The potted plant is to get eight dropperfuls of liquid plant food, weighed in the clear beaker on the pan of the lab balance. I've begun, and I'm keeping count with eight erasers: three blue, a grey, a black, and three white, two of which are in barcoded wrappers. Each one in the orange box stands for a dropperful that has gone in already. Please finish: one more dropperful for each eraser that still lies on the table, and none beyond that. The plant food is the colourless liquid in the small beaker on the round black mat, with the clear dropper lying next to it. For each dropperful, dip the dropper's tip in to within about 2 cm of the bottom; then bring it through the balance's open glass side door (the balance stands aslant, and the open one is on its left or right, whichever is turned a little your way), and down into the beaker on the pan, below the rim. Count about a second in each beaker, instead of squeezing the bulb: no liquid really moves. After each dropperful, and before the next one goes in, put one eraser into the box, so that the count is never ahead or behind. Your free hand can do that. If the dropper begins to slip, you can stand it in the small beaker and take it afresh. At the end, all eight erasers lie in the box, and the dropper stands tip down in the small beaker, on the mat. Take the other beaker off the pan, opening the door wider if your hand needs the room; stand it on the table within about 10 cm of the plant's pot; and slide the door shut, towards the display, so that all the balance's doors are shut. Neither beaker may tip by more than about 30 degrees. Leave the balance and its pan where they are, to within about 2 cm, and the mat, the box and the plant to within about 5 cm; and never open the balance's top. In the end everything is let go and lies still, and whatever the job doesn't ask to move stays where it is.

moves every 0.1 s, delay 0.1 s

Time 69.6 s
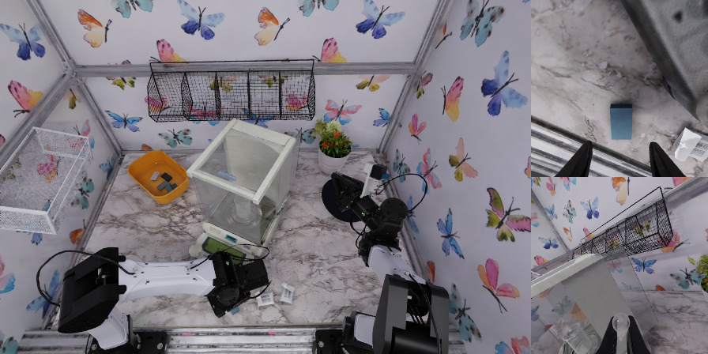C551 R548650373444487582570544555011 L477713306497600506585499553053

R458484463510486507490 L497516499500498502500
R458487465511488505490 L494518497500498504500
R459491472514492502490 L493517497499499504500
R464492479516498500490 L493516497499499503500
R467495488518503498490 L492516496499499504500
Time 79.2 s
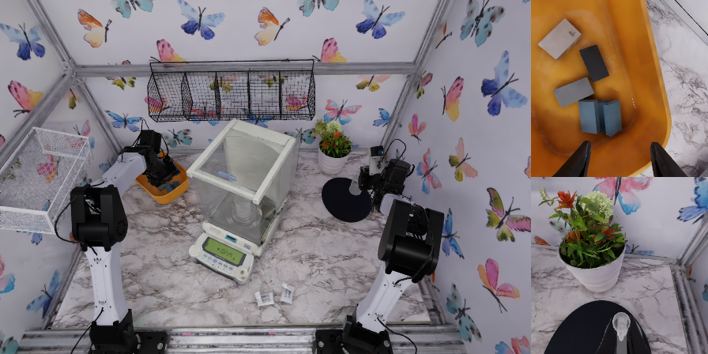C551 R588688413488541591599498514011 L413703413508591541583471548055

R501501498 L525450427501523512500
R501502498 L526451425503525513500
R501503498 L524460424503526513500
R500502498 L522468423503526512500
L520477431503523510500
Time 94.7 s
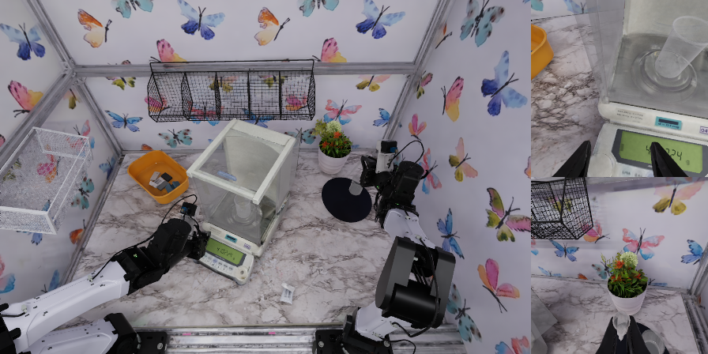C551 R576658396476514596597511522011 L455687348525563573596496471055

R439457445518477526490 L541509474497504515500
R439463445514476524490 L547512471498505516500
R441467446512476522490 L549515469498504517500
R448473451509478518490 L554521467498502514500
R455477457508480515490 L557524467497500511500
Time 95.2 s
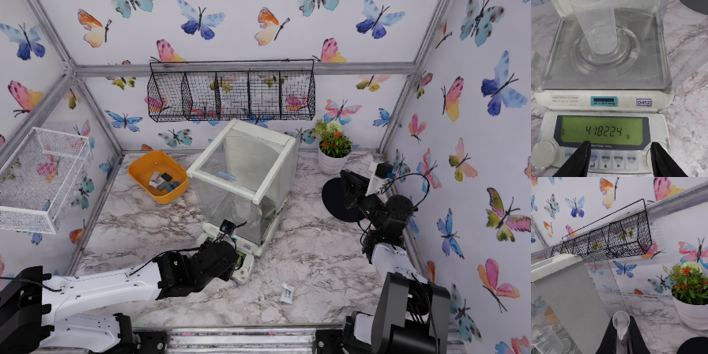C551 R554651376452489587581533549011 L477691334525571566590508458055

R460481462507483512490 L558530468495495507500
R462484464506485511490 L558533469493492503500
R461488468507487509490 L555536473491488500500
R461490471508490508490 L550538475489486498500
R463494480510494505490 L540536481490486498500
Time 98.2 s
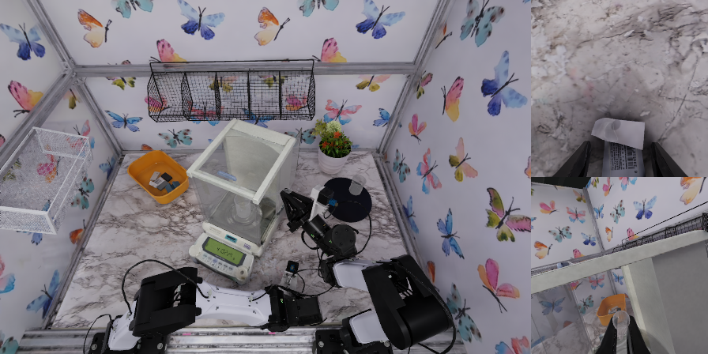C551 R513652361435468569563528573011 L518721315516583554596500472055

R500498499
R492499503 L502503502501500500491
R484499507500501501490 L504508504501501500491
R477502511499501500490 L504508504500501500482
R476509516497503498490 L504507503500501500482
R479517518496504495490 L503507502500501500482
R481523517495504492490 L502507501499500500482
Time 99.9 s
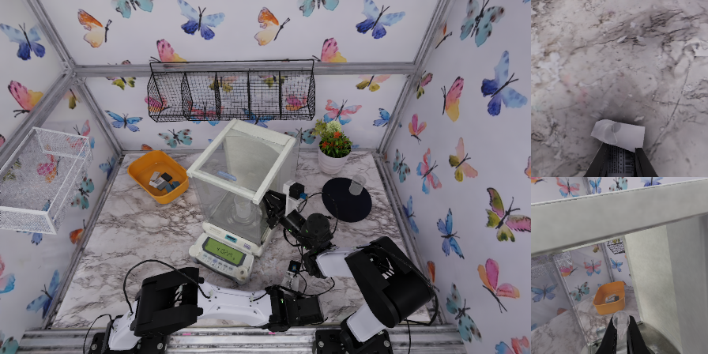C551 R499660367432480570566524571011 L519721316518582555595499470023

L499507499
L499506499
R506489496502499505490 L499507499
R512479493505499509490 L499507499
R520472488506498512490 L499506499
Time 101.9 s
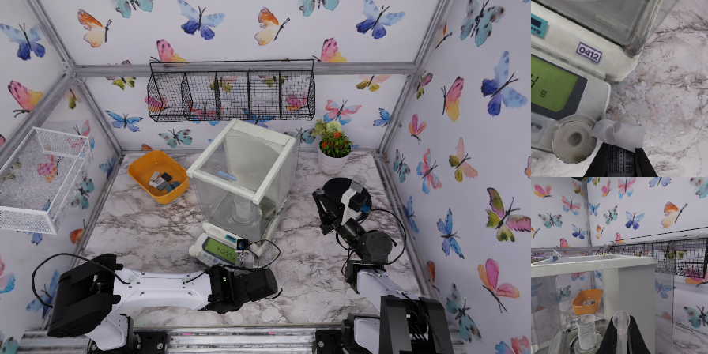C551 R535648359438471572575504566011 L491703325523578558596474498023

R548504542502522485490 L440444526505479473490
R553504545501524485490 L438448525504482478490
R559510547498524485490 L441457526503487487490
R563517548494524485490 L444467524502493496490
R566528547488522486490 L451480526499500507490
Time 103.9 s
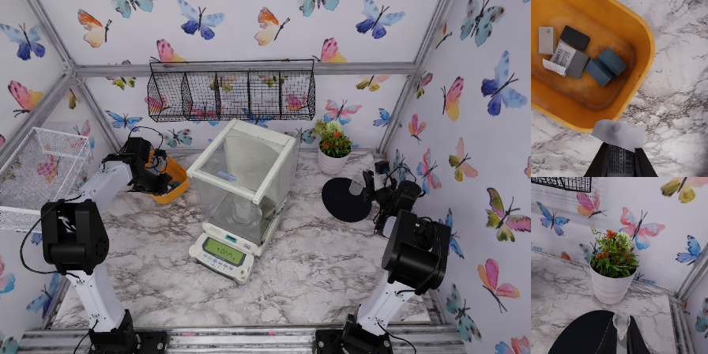C551 R585679401476513596595485526011 L411696396509593536598499478023

R504507503 L463493553508522521490
R504507503 L464495546508517519490
R504506504 L476502529506512514490
R504506504 L487507518505508510490
R504502503503500499490 L496499511505505506490
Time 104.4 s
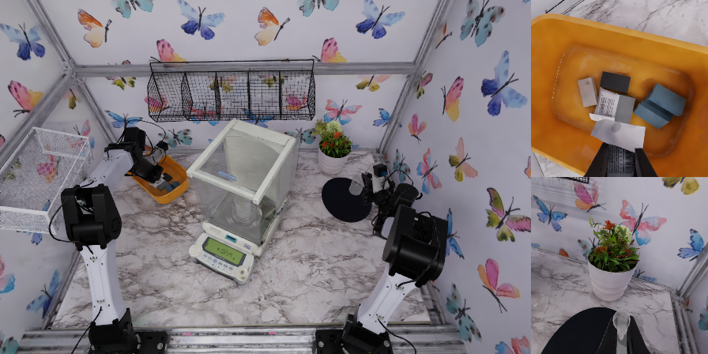C551 R585684402476513596595485526011 L398703414500592539589518458023

R504499501 L499491510506503504490
R504496500 L500485508506502503490
R503495499 L500484507506501503490
R503496499 L500484505505500503490
R501498499 L501484505505500502490
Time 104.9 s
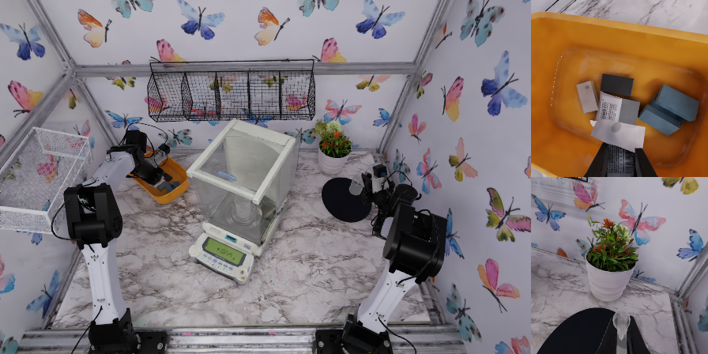C551 R586685403476512596595483526011 L397706415499592540587521455023

L501483505505500502490
L501484504504500501490
L501485502504500501490
L501486501503500500490
L501487501503500500490
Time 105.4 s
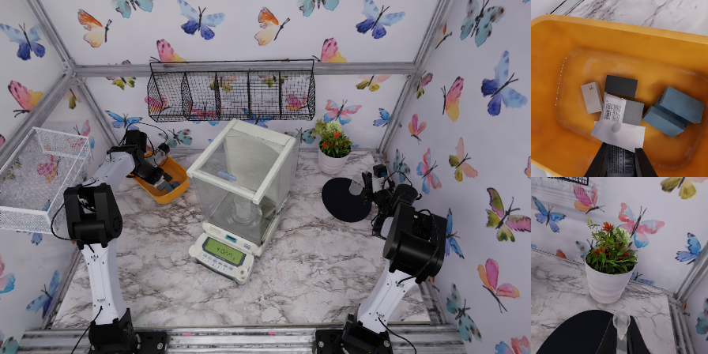C551 R586684403476510597595482526011 L396705416497591541587523456023

L501490502
L501496501
hold
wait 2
R500505501 L501509500
R500509502 L501517501
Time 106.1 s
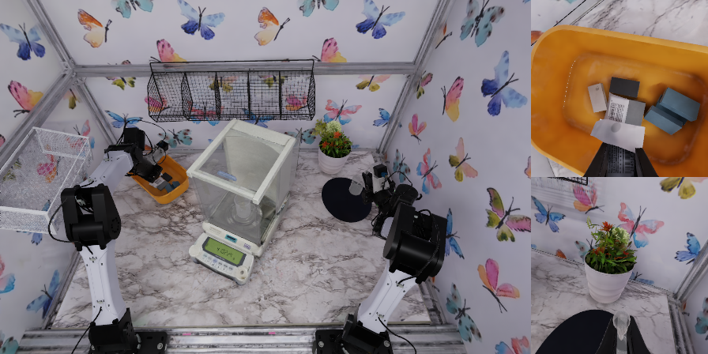C551 R586684403476510597595482525011 L396702417497590544587524456023

R500512504 L501524500
R501511504 L501527499
R501508505 L501528500
R501505505 L501528500499500500490
R500500505 L501522501
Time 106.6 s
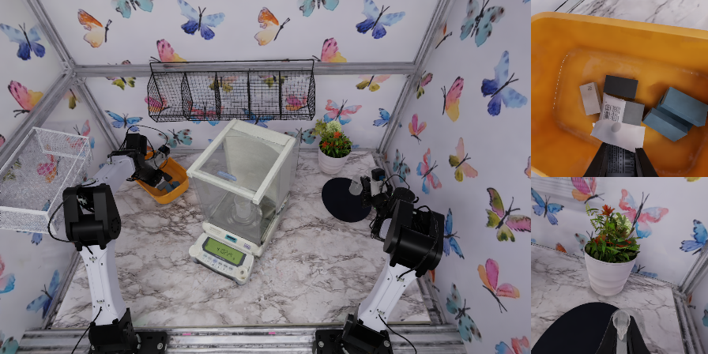C551 R586691404476513596595484526011 L396708416497590544587524456023

R500496504 L501518501
R500496503 L501517500
R500496503 L501518498497501500490
R500496503 L501518497496500500490
R500496503 L501518497496500500490
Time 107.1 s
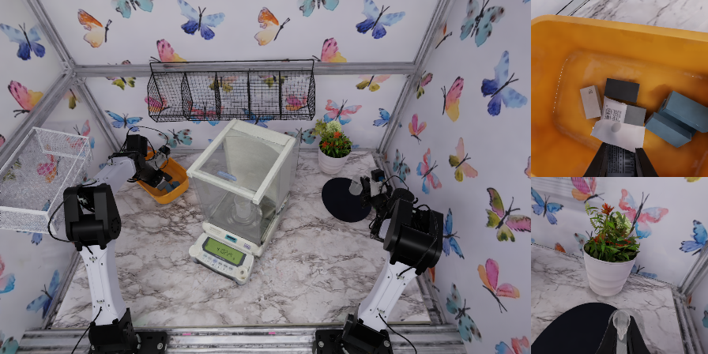C551 R587691404476512596595484526011 L396708417497589546587525457023

R500497502 L501518497496500500490
R500498501 L501516497497500500490
L500511498
L500504499
hold
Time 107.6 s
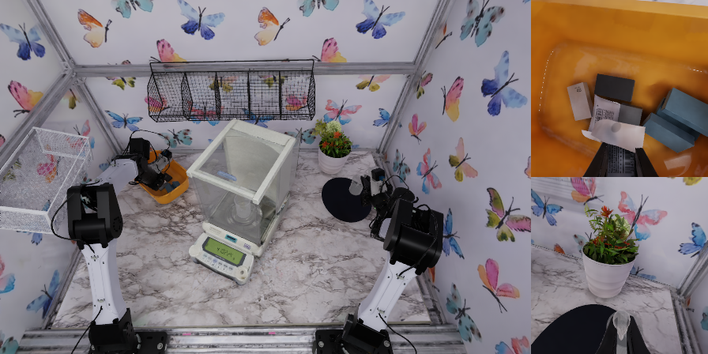C551 R587690405476511596595483526011 L397713416497590543586524456023

hold
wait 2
R500500501499500500540 L500499500500500500531
R500500501499500500540 L500499500500500500531
R500500500499500500536 L500490499499500499521
R500502499499500501508 L500481497
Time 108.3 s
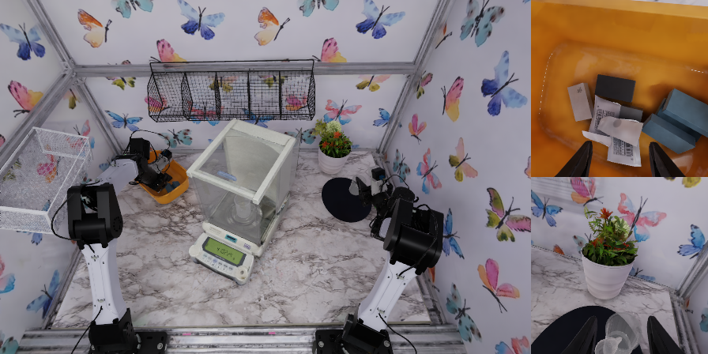C551 R587690405476510597595482525050 L397713416497590543586524456053

R500496490 L500466495
R501489481 L500454493
R494482471499497500500 L501445476
R488473465502494499500 L502440460
R469467455505487498500 L503438445
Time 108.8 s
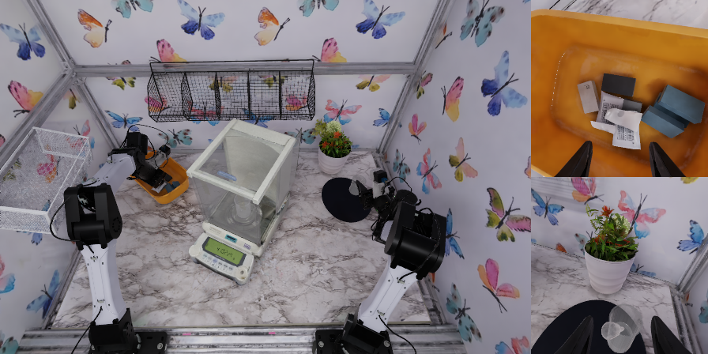C551 R587688400476512596595484526055 L397705414497591541587523455053

R453470446506481498500 L504440441
R439473436506475497500 L503454451
R434471433508472496500 L503469461
R429473432507470496500 L501484476
R426478432505470497500 L501493483
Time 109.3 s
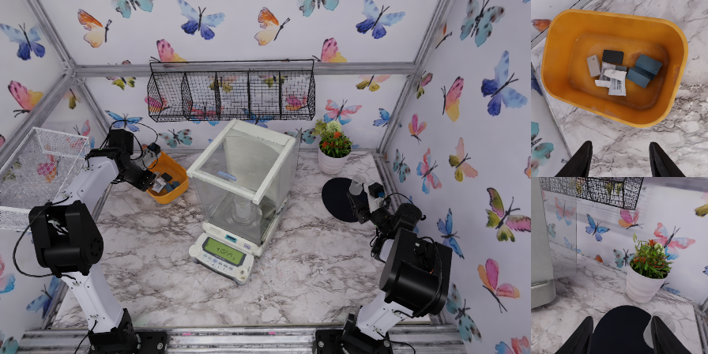C551 R570677379455505589587480545055 L398687397496590544587525456053

R421491437500469499500 L500494489
R416503443494469501500 L500492491
R414524460484471502500 L500491492
R416541473477475501500 L500491492
R421554487471481497500 L500491493
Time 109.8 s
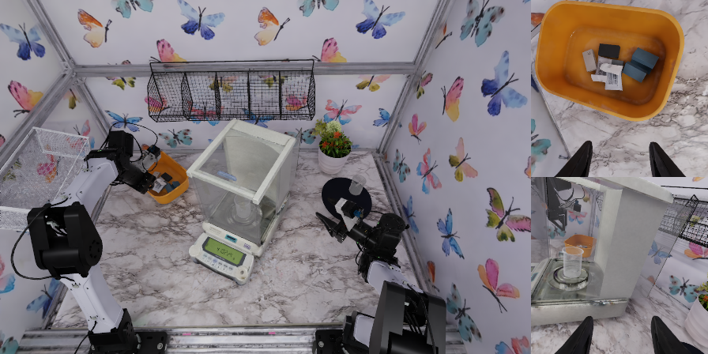C551 R538672359424505565563478575055 L398688395497591542587524456053

R429559498470487491500 L500492495
R445548505476493488500 L501496498
R458537507483496487500
R466522510490500491500 L501503500
R466512515495502494500 L500502500
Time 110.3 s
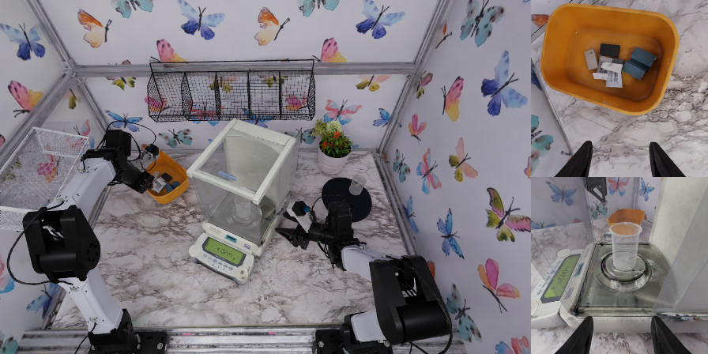C551 R511689357414530542544500590055 L399685394496590543587524456053

R469506515498502497500 L500502501
R475501515 L501502501
R489497517
R499495519
R506494521
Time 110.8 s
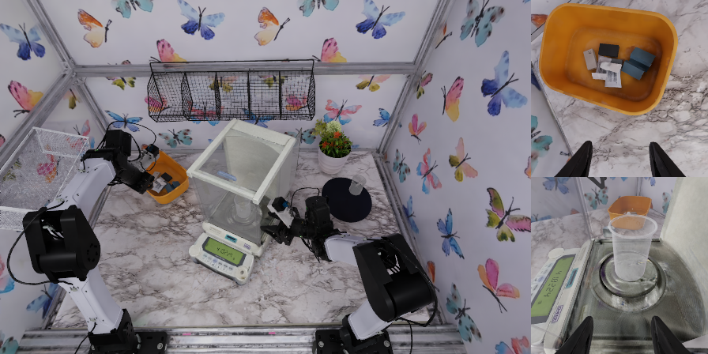C551 R500693362416536540544502590055 L399685394497591542587524456053

R509495521
R510496520
R509496518
R504497508
R500497499501497500500
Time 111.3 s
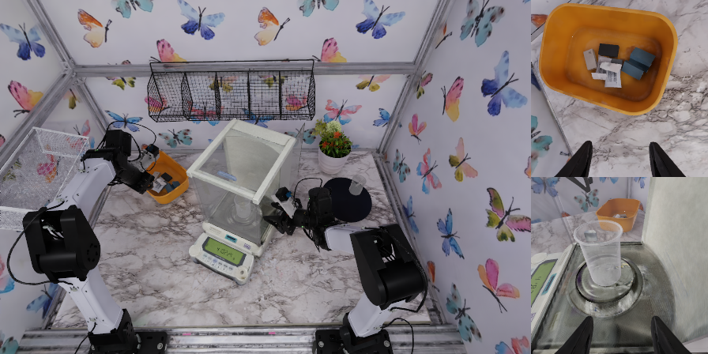C551 R503692370417535543546502589055 L399685394497591542587523456053

R498497495501497500500
R498497494501497500500
R498497495
R498497495
R498497495
R499497495
R499497496
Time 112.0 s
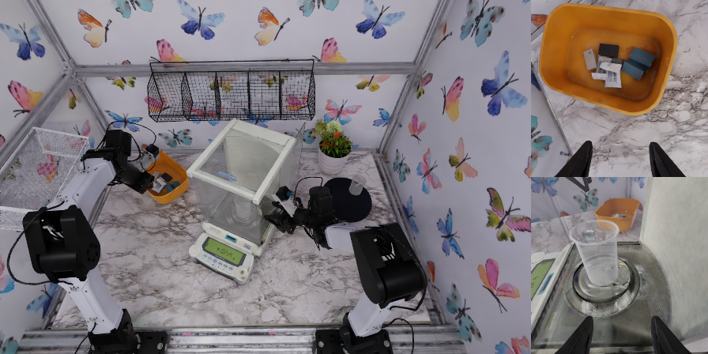C551 R504692371417535542546502589055 L399685394497591542587523456053

R499497497
R499497497
R500497498
R500497499
hold
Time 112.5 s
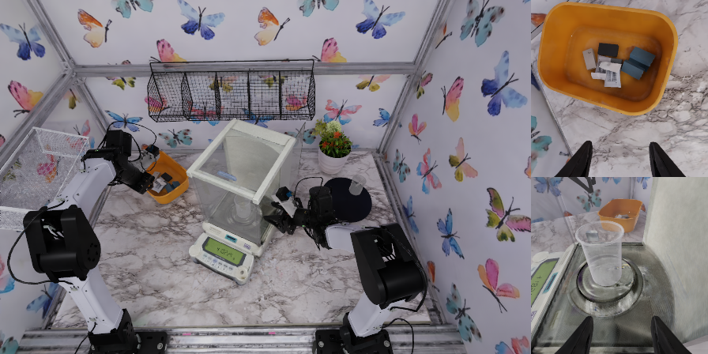C551 R503692370416535541544501590055 L399685394497591542587523456053

hold
hold
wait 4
R489495499502501505518
R478489499505501509518
R470487497506501511510
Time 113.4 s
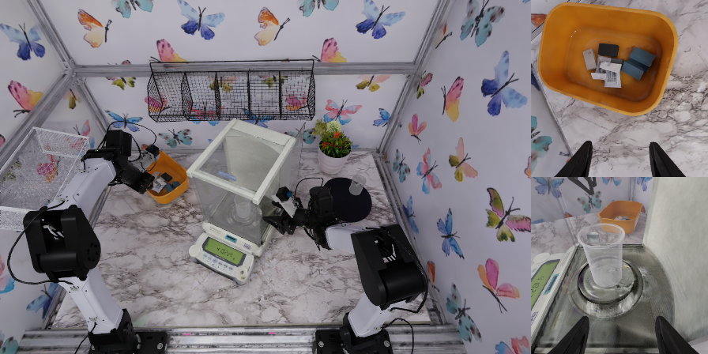C551 R502691369415533541544501590068 L399685394497591542587523456053

R467487499506501512500
R480493504504503509500
R491497507502504506500
R499498508501504503500
R499500507500503502500
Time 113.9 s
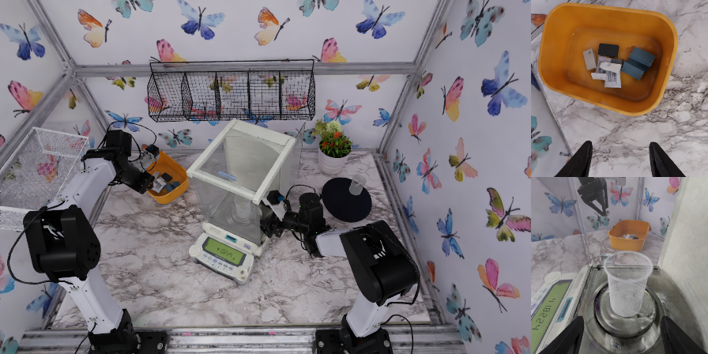C551 R493687367412522541542500591073 L399685394497591542587523456053

R499503506499503501500
R499504505
R499504504
R499503502
hold
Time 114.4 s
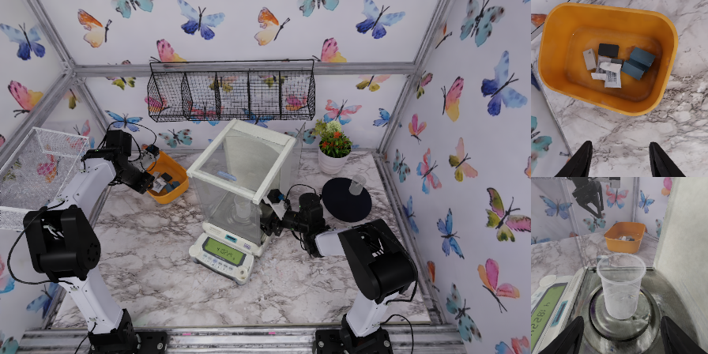C551 R493687368412521543545501589073 L399685394497591542587523456053

hold
hold
hold
R493501503500500500495
R486502507500500500495
R476501513500500500494
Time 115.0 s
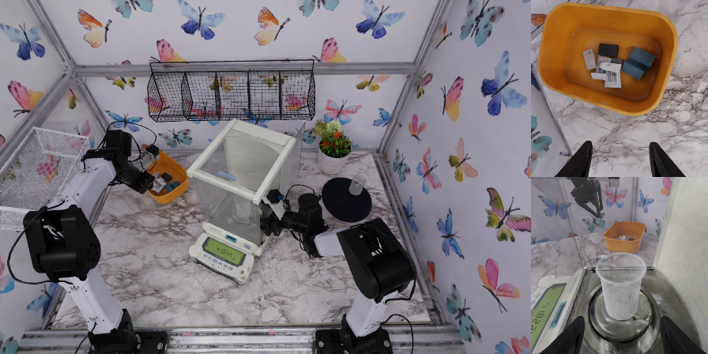C551 R492688368413522543545501589070 L399685394497591542587523456053

R469497519501501501494
R472494519502501501494
R477495515502501501494
R489495511502502501494
R495495508502502501494
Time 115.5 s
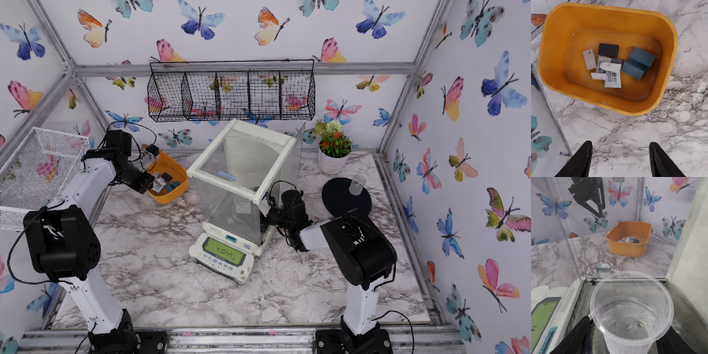C551 R482690372412522542543502590060 L399685394497591542587523456053

R499494506502501501494
R499493505502501501494
R499494504501500501494
R499494504501500501494
R499494503501500501494
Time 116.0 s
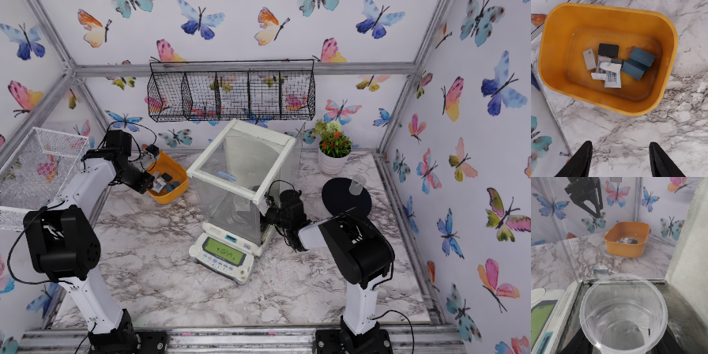C551 R481690373412522543544502590050 L399685394497591542587523456053

R500497502501500500494
R502495501500500500495
R503492500500500500495
R509488496500500499507
R515484493
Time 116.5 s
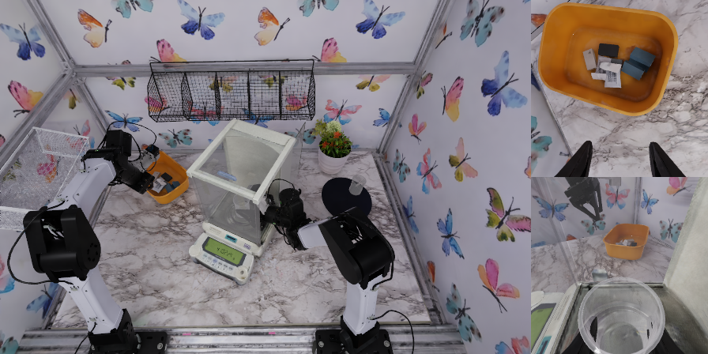C551 R481689373412521543544502590048 L399685394497591542587523456053

R528480485
R539481477501498500500
R554488469500498499500
R561492465
R566496471500504499500
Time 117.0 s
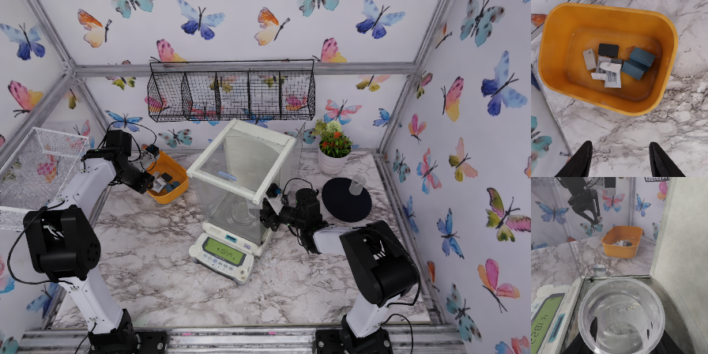C551 R494683369414521546547502588048 L399685394497591542587523456053

R566499479501509499500
R555502491500514499500
R545504500500516499500
R533507516500518500500
R528510530500521500500
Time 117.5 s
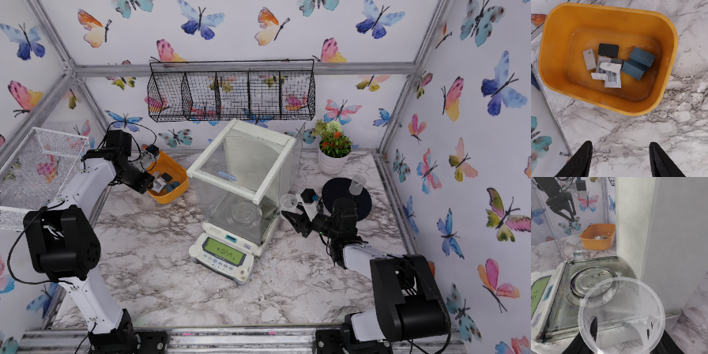C551 R518682367424521561563501578048 L399685394497591542587523456053

R532513548501527500500
R540515562501534501500
R545509571504538501500
R549504574506541501500
R550502573506541500500
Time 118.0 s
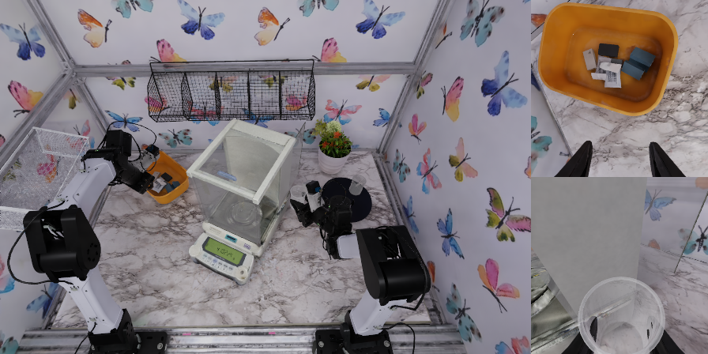C551 R528692386448526581584503553048 L399685394497591542587523456053

R551504571505542500500
R552506568505542500500
R550510564504542501500
R545512557503538501500
R542512551502535501500
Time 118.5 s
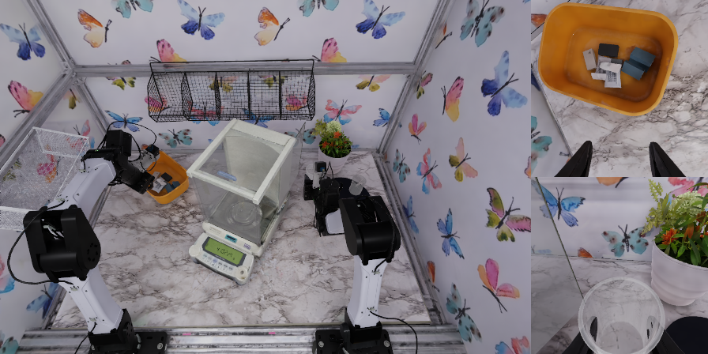C551 R545698415493523597600500507048 L399685394497591542587523456053

R532512535501526501500
R524515522500519500500
R514519507498512500500
R508521501498507500500
R503519499499504500500
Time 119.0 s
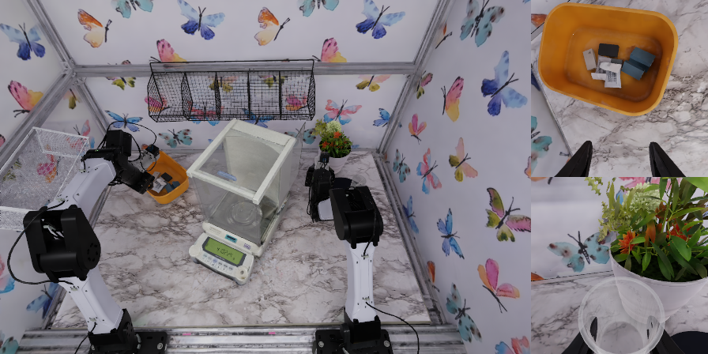C551 R554703429519521596598501481048 L399685394497591542587523456053

R501516499
R501511500
R500507501
R500506501
R500506501
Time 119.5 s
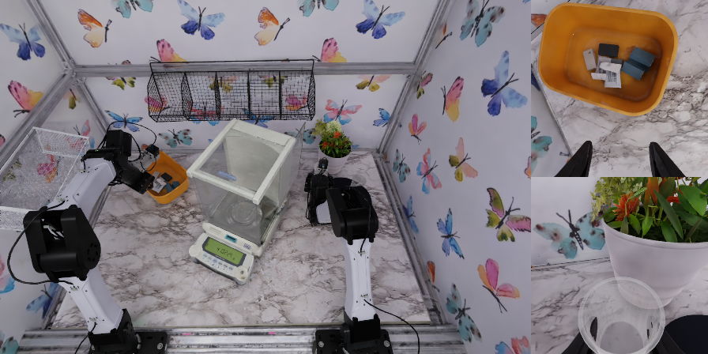C551 R555711428521523595598500479048 L399685394497591542587523456053

R500503501
hold
hold
hold
hold
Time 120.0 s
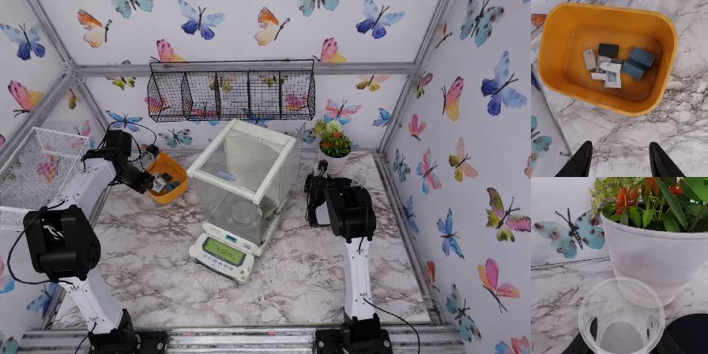C551 R555713428521522595598500479048 L399685394497591542587523456053

hold
hold
hold
hold
hold
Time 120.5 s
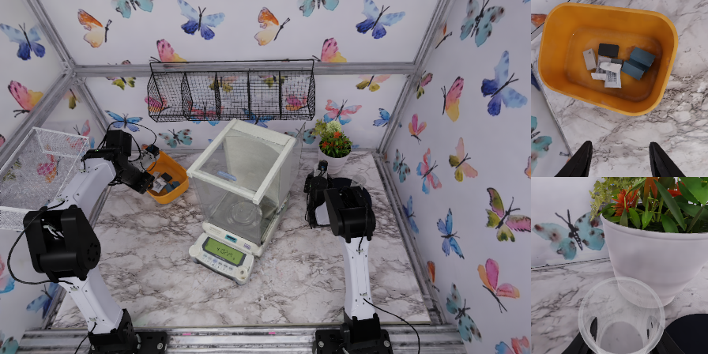C551 R555713428521521595598501478048 L399685394497591542587523456053

hold
hold
R500500500499500500522
R500500500499500500522
R499496493499500500514
R497492485
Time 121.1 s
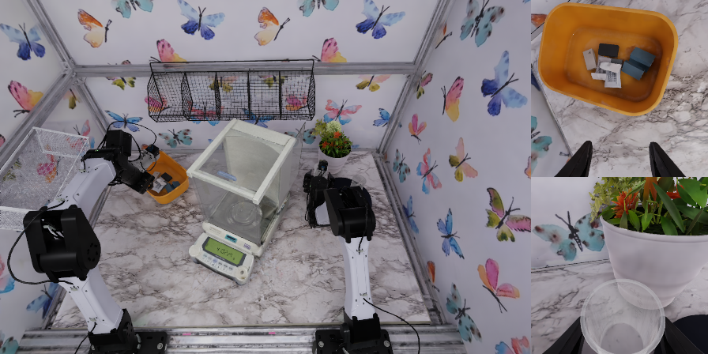C551 R555712428521520595598501478068 L399685394497591542587523456053

R495485472
R493473463
R494455469505499500500
R496446478510498501500
R498443479508493498500
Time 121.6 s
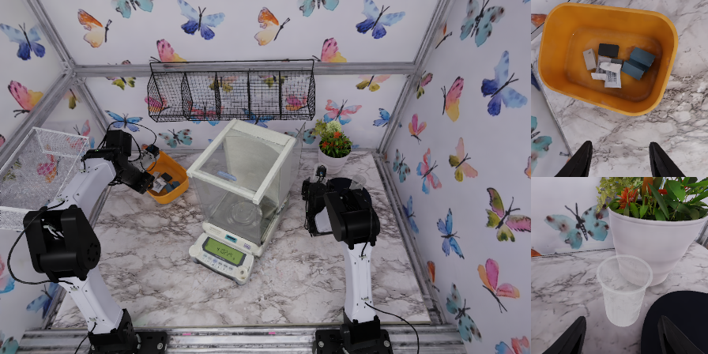C551 R552709418520523595598500479069 L399685394497591542587523456053

R497445475504489495500
R491452470495480487500
R485459468487472480500
R482479466477464475500
R478499464470459472500
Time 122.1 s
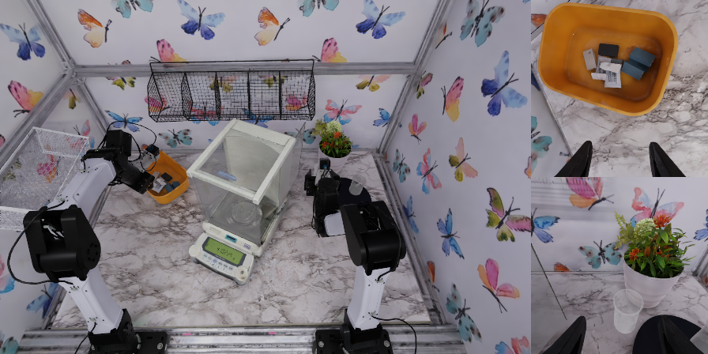C551 R549686410505518598600491496069 L399685394497591542587523456053

R473518463465453473500
R468525463464448476500
R466525462467443483500
R466523457469440490500
R466523456474438501500
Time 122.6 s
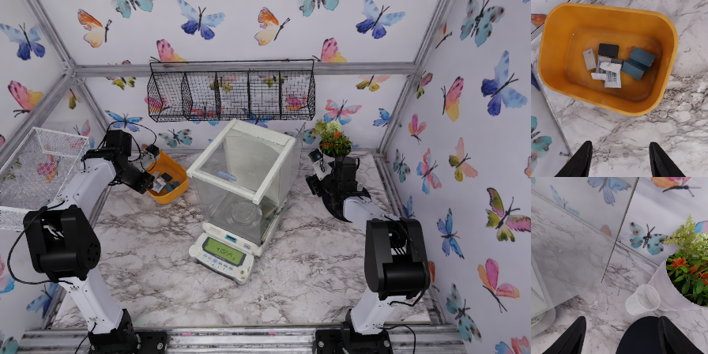C551 R543682404467549581581471551069 L399685394497591542587523456053

R467529455476438511500
R473531455481443523500
R478524456487449533500
R484512460493462537500
R488501467497473538500
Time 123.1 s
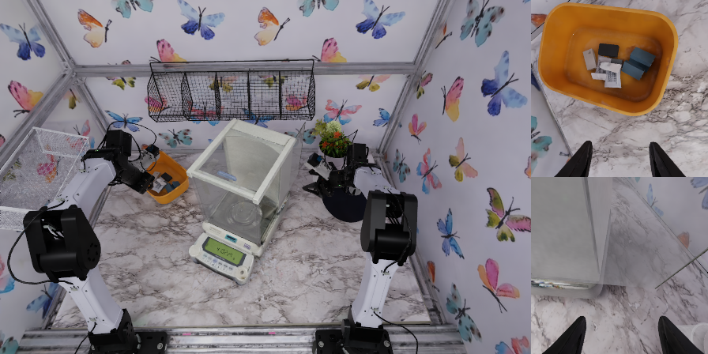C551 R537693400423554535536491593069 L399685394497591542587523456053

R483493473498484529500
R478489482499491521500
R483486486499495514500
R487489487497496510500
R492488488496497509500
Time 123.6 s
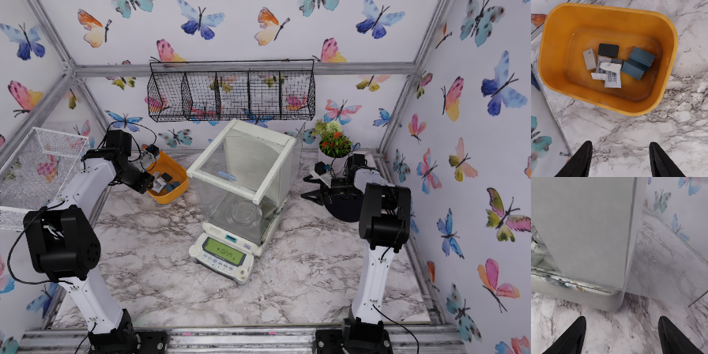C551 R533696396409535521521496598069 L399685394497591542587523456053

R495489488495498508500
R496490488495499507500
R496491488495499507500
R497492489495499506500
R498492492497499504500
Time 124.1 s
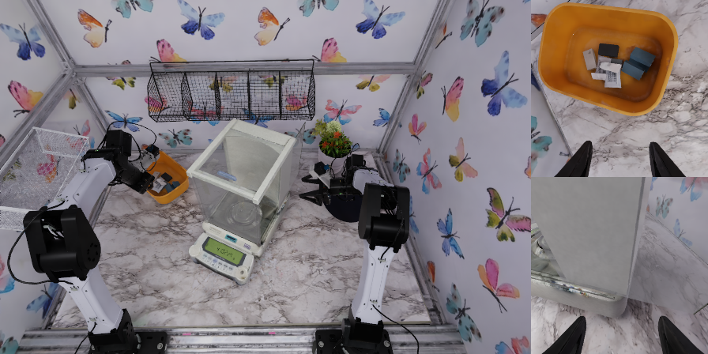C551 R532695395407532520520498598069 L399685394497591542587523456053

R499492495498499503500
R500494497
R501495498
R501496500
R501497501
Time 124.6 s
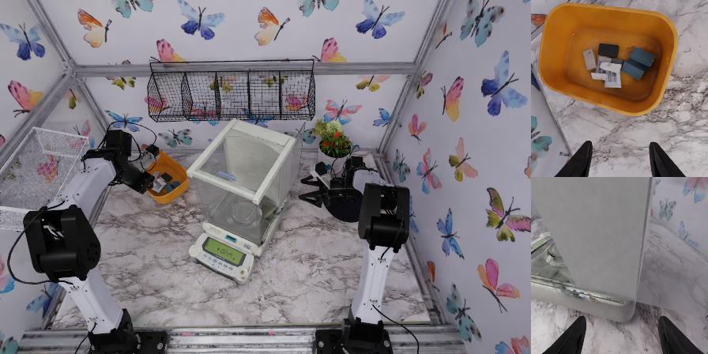C551 R531694393406529518519503598069 L399685394497591542587523456053

R501498502
R501499502
hold
hold
R489499504501501499460
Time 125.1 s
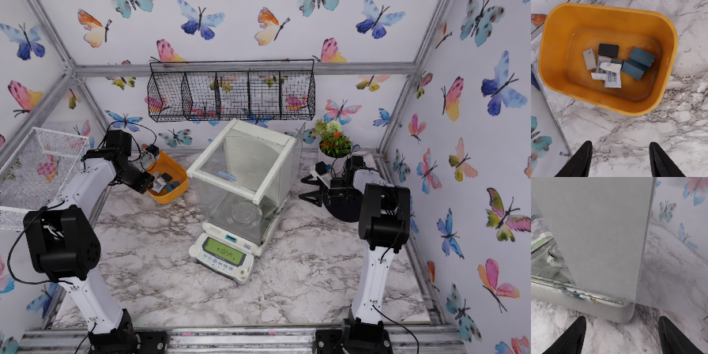C551 R531693393406529518519502598069 L399685394497591542587523456053

R477498507501501499460
R473499507501501499460
R474501507500501499470
R481505508499502498478
R487507509498503498500
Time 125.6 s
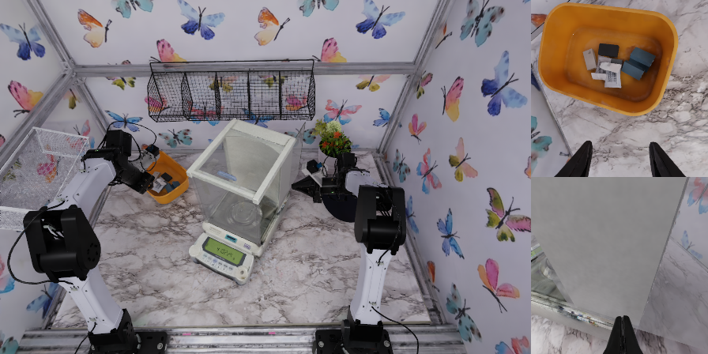C551 R523691394405527517518500598001 L399685394497591542587523456053

R488507506499503498500
R486507502499502498500
R481507493
R478507484501501497500
R474507477
